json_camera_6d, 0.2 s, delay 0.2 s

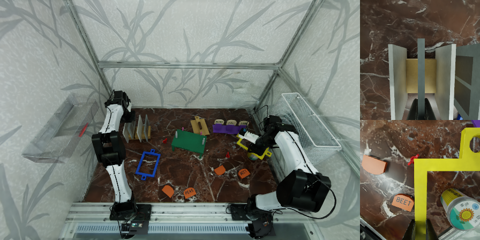R 386 164 802, -18 50 85, 67 -57 48, 12. L -320 5 942, -3 34 94, 100 -4 5, 6. Camera 886, 1 -64 -77
{"right": {"position": [0.386, 0.164, 0.802], "rotation": [-0.721, -0.655, 0.228, 0.669, -0.571, 0.476], "gripper": 0.012}, "left": {"position": [-0.320, 0.005, 0.942], "rotation": [-0.058, -0.940, 0.335, 0.998, -0.043, 0.051], "gripper": 0.006}}

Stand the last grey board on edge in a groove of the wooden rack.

{"right": {"position": [0.386, 0.164, 0.802], "rotation": [-0.721, -0.655, 0.227, 0.669, -0.571, 0.476], "gripper": 0.000}, "left": {"position": [-0.320, 0.013, 0.955], "rotation": [-0.049, -0.940, 0.336, 0.998, -0.035, 0.048], "gripper": 0.000}}
